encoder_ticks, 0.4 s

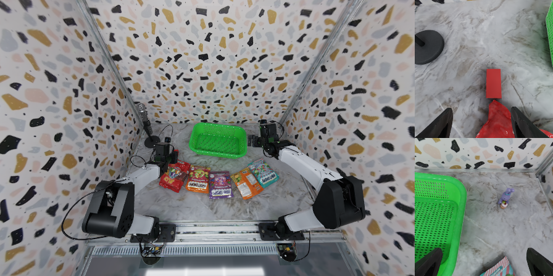R joints 15 89 66 -18 15 11, 437 -256 191, 75 -14 -65, -10 -99 9, 94. L joints -8 85 41 4 -7 -1, 392 279 99, 74 7 -67, 0 -100 -10, 67. Camera -57 64 791, 64 -2 -77, -1 -100 2
2215,3059,2800,1843,2223,2177,94,1958,3018,2515,2089,1966,2037,67

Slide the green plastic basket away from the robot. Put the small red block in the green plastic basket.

2250,3232,3051,1606,2207,2292,91,1970,3104,2656,1911,2018,2020,58
